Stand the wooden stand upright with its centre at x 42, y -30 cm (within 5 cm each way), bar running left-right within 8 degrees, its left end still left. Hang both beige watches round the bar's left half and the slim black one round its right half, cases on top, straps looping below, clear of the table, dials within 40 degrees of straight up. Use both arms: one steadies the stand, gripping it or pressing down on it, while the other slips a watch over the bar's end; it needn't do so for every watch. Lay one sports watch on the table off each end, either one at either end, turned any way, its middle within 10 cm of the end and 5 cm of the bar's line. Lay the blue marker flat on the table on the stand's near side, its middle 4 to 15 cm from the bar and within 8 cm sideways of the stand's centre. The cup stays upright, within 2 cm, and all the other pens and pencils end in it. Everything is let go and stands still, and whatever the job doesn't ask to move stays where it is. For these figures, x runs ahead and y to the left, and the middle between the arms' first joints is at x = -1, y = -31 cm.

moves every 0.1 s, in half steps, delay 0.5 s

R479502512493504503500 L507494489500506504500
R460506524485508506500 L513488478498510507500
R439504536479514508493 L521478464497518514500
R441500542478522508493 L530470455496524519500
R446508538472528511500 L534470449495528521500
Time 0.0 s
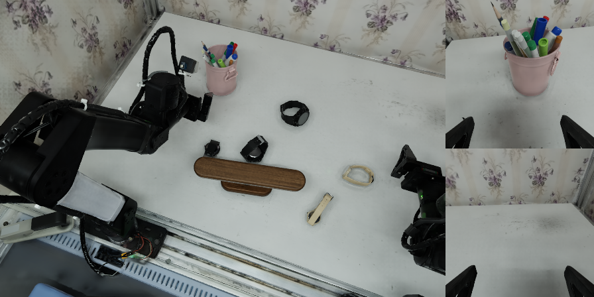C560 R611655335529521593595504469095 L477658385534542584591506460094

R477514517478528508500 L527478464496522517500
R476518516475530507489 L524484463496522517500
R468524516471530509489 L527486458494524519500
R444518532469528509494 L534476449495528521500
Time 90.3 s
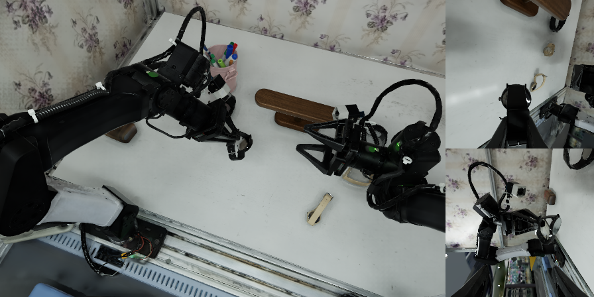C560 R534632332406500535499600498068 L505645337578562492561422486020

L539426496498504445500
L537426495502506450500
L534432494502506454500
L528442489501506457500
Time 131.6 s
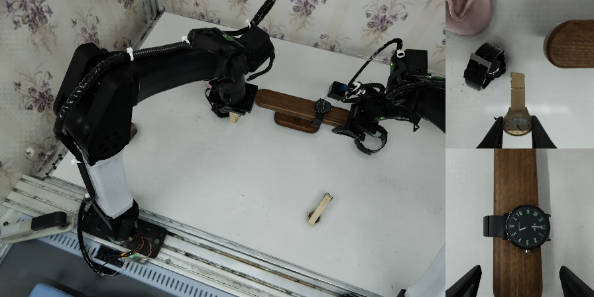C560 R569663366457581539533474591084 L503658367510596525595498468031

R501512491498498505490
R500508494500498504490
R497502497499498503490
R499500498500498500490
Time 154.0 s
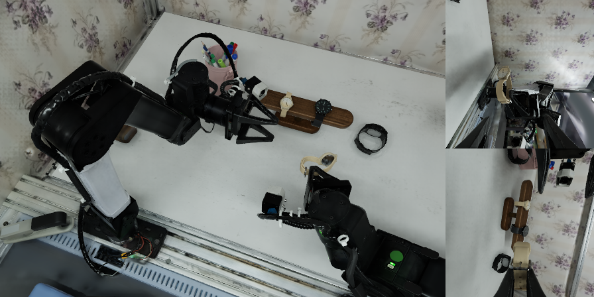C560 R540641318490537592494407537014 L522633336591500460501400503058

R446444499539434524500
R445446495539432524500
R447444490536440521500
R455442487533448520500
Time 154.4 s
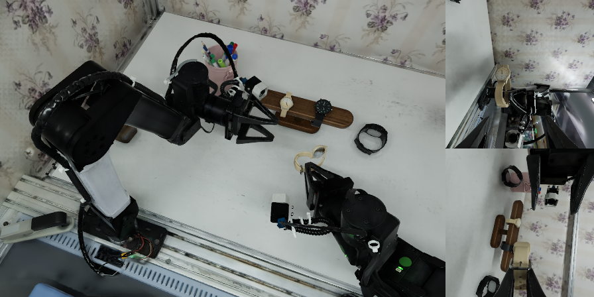C560 R537641320468527591491404525014 L522633336592500460501400503058

R462442484530462517500
R474454486522474513500
R481464488516482509500
R486472492513488506500
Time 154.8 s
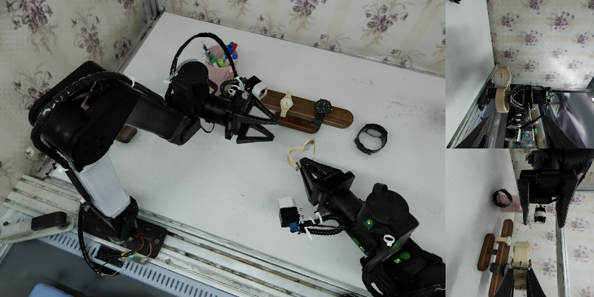C560 R534641322446515583494401514014 L522633336592500460501400502058

R492480495508490505500
R492484497508492503500
R495488498505494502500
R497492499
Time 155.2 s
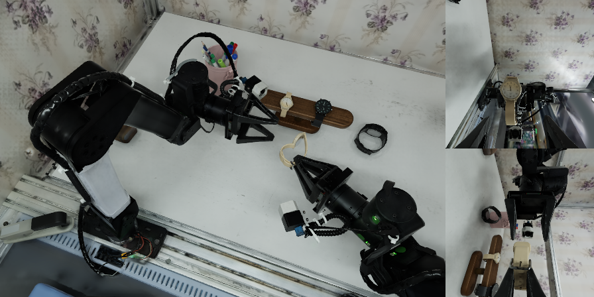C560 R530636321436505576498400505014 L522633336592500460501400502058

R500494500
R501496502
hold
hold
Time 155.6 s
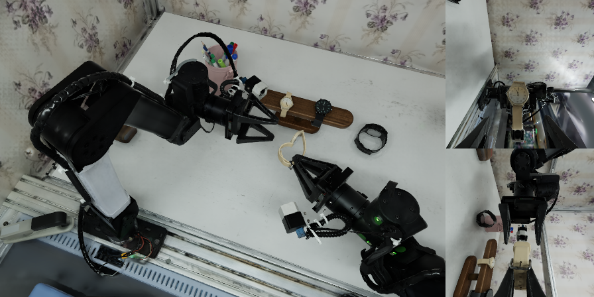C560 R529634320433502574499400502014 L522633336592500460501400502058

hold
hold
hold
L511498494502500493500
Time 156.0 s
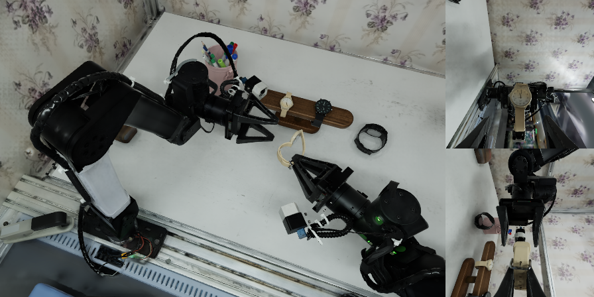C560 R529634320432501573499400501014 L522633336592500460501400502058

L523496487501500487500
L532498484500502483500
L533504485499500485500
L527498492499498485500
L518490497501496487500
L518492502501496491500
L519496504499496496500
L520498503
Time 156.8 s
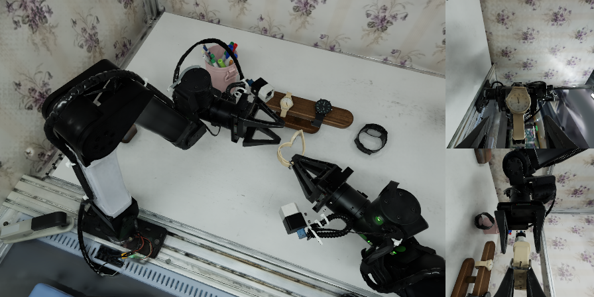C560 R529634320432501573499400501014 L526634333591496458496400502058

L520500503
L519502506
L519504506
L515504507
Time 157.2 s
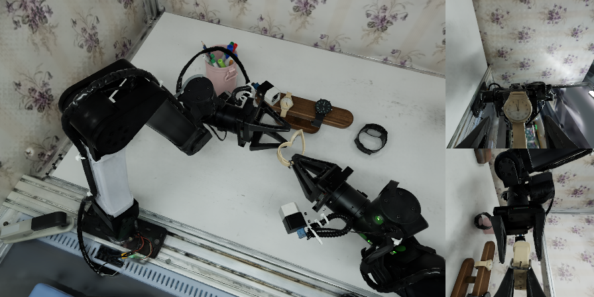C560 R529634320432501573499400501014 L529632331591492458492400501058

L512504508
L508506510
L508504510
L507504508500498500495
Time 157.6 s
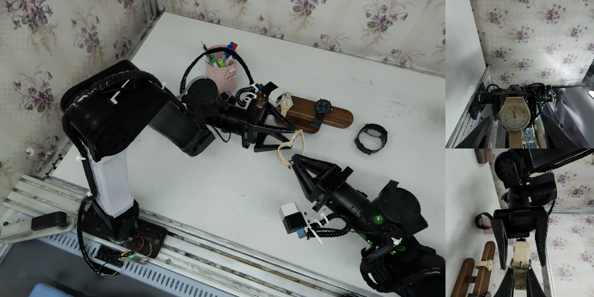C560 R529634320432502573499400501014 L531631330591491458491400501058

L505506509500498500495
L504508505498500501490
L501508504498500501490
L501502502500500500490
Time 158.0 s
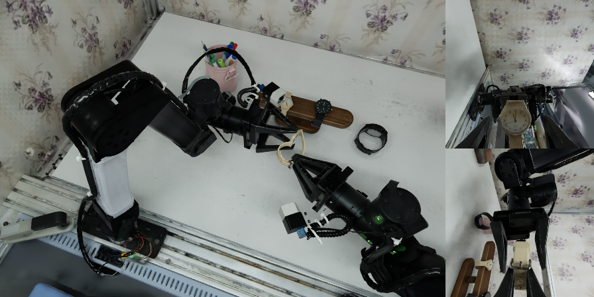C560 R529634320432501573499400501014 L531631330591491459491400501057

L500496500501500497490
L497494499501500497490
L497496499501500497490
L497498499500500500490
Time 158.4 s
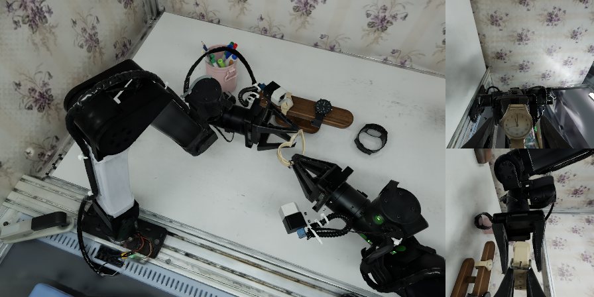C560 R529634320432501573499400501014 L532633331591492459492400502044

L499498498500500500490
L500500500500500500490
L499500498500500500495
L499500498500500500495
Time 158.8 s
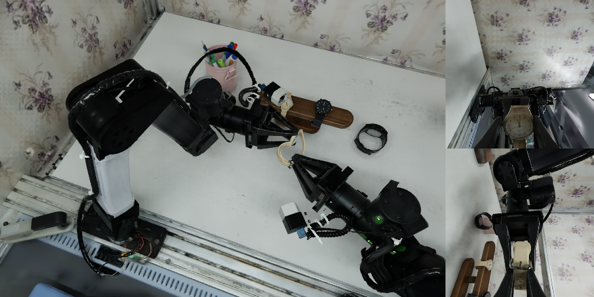C560 R529634320432502573499400501014 L532632331591491460491400501032

L499500498500500500495
L500500500500500500505
hold
hold
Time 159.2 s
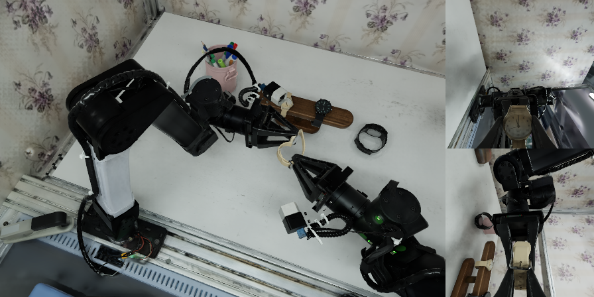C560 R529634320432502573499400501014 L532632331591491460491400501031

R504500499501494502509
R506500498501488502500
R513500495501478502500
R517500494501468502500
R519500493500464500500
R514502492500462500500 L496500495
R507504491498468501500 L495502493
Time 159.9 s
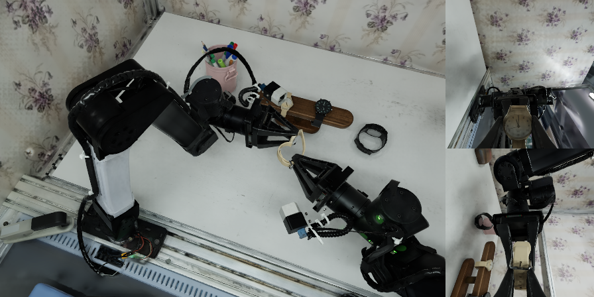C560 R530634320431501572499400501014 L532632331591491460491400501031

R503504492498472501500 L497502493
R503504492498472501500 L497502493
R504504494498472501500 L497502493
R504504494498476501500 L498500494
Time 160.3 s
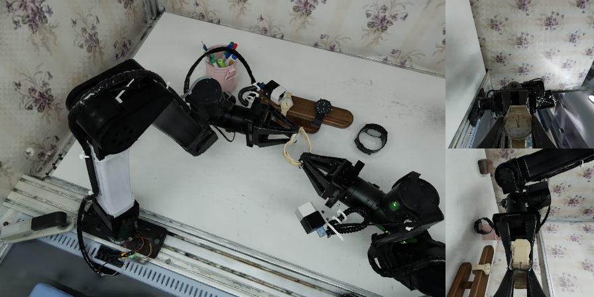C560 R534633320420500560500400500014 L533632332592491462490400501031

R502504495498478501500 L498500494
R500504494498486501500 L499500496
R496504495498490501500
R494504496498494501500
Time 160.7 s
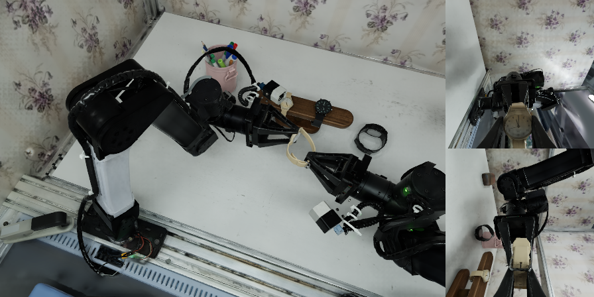C560 R536633321413500550500400500014 L532632332592491461490400501031

R496504500
R496504500
R498504501
R500504500
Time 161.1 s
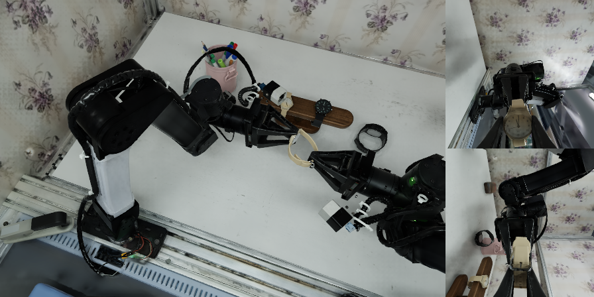C560 R537633320411500545500400500014 L532632331591491459490400500031

hold
hold
hold
hold
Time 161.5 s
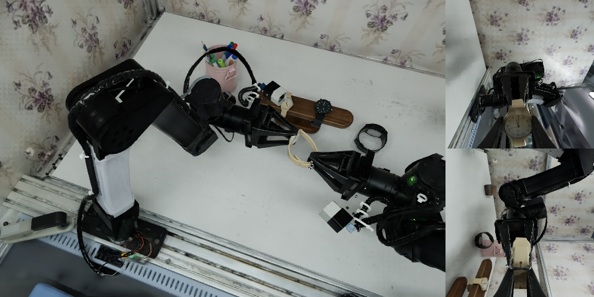C560 R537633320410500543500400500014 L532632331591491459490400500031

hold
R500504500497500499514
R500502500497500499506
hold
R499504498
R499504498 L499498503
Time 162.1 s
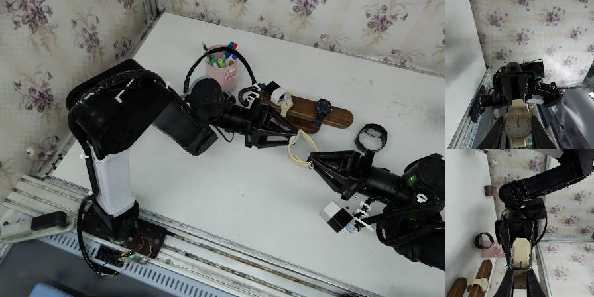C560 R537633320410499543500400500017 L532632331591491459491400501031

hold
hold
R514498491502500499520 L500498504
R527498486502500499520 L500498504
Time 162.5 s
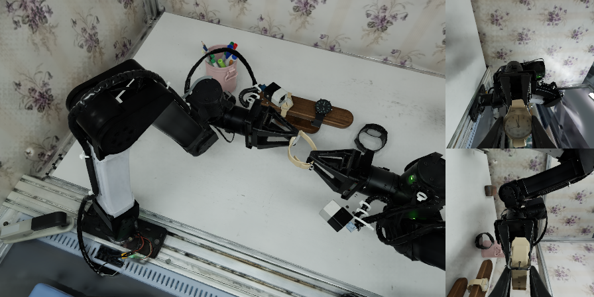C560 R537633320410500543500400501021 L532632331591492459491400502031

R544504487496504501511 L498500505503498503500
R552514491486504503500 L497502508505498507500
R541528517470508505500 L489512517512496519500
R526532541458510507500 L482526530516492532500
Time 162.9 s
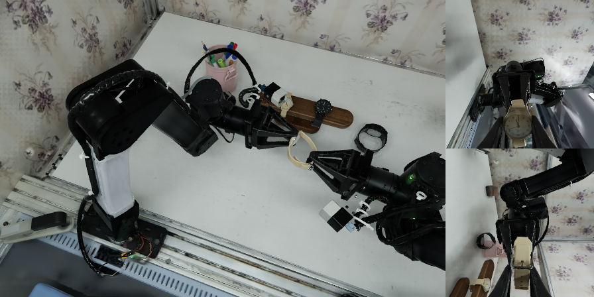C560 R538633320410500544500400501034 L532632331591492459492400502031

R516534565450514508507 L474540540521492543500
R518538581445520508507 L474550540521492550500
R520544582441524507511 L471564537519494557500
R521548580439526508508 L464574535517492562500
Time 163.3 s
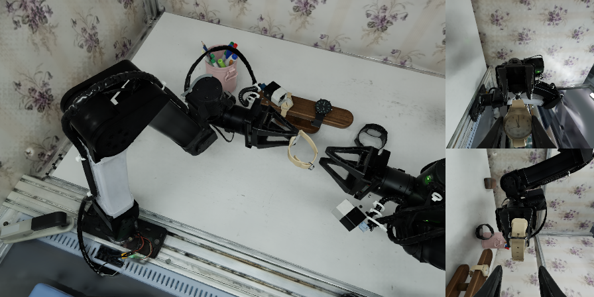C560 R546633322413502549501400504040 L531631331592496461495400498031

R519550574438526506512 L459572533517492562500
R519552568438526504508 L454566530519494561500
R521552562438526504512 L452562525520494559500
R522554558437528502508 L452556527520494559500
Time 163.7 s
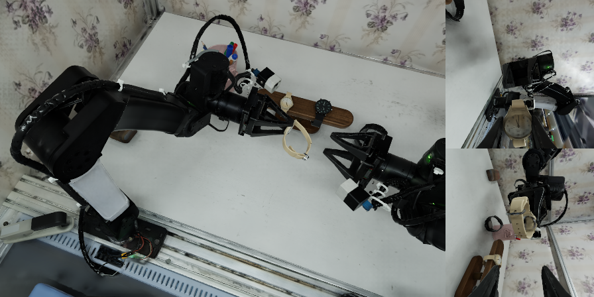C560 R549635334417510555505403525051 L529633339593518468514402486031

R524560551435528503512 L454554530519494557500
R522560547434526501508 L455552534519492557500
R524560540434526499512 L457554538519492557500
R524560536435526499508 L457558538517492558500
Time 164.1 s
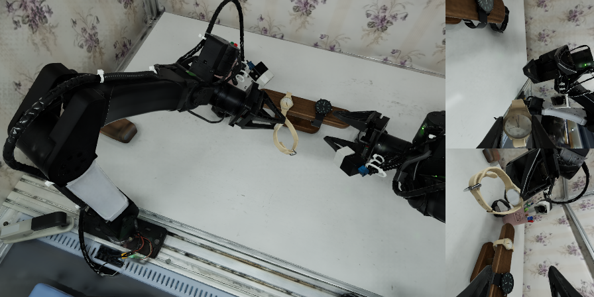C560 R553638345424522561510411544064 L525639344587543476538410477031

R525562527435524497510 L458554537517492558500
R525564521435524497507 L458550537517492556500
R526564514434524495509 L461548534519492555500
R529562508435524492505 L460548536519492555500
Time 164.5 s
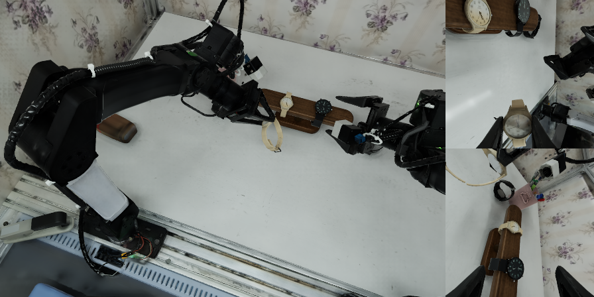C560 R557643355432538563516424563079 L520644349574566488560426469031

R529562504435524492500 L460546536519492557500
R530562501434522491500 L459544539519490557500
R525558493441520492500 L457542540519490557500
R518554487448516494500 L457542540519490557500
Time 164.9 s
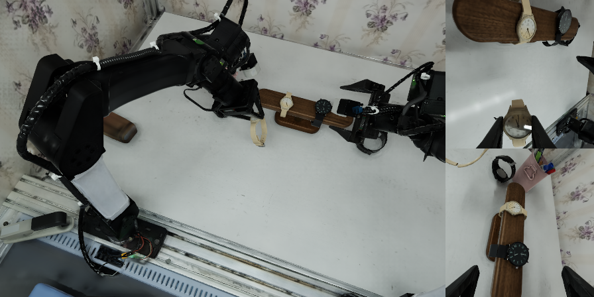C560 R562647361441556559523442578092 L514649356556583500578447466031

R510550481463512497500 L460538535517490551500
R503546484474508499500 L463534531515490546500
R500548489482504503495 L471524519508492533500
R499548496486502503495 L481516512504494522500
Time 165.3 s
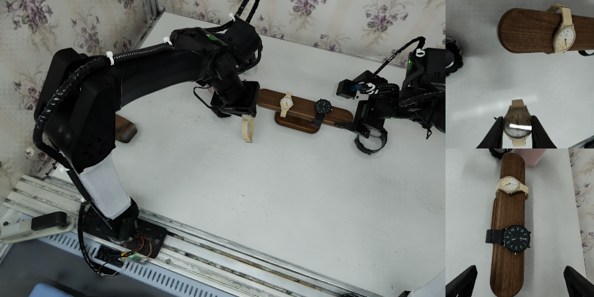C560 R568651366451572549529460587094 L510654361534593512589472465031

R497550499489502504492 L489510504500496513500
R498546501491502504494 L494510500497498510500
R499542503493502503500 L497510497497498508500
R498544501493502503500 L497510497495498508500
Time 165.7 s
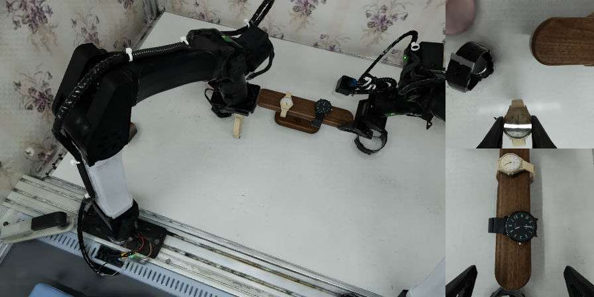C560 R569655364455579542531470590092 L506658366514596523594494467031

R498546501493502503500 L499510496496500506500
R498544501493502503500 L499510498
R497540499493502503500 L497506499
R499536496493502503500
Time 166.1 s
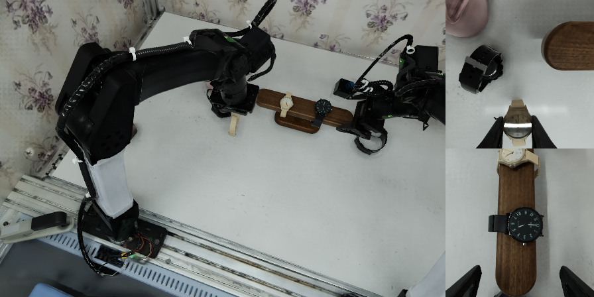C560 R570659365454579540531472591084 L504658367510596524595498468031

R498532494493502503495
R498530494493502503495
R498530494493502505490
R498530494493502505490
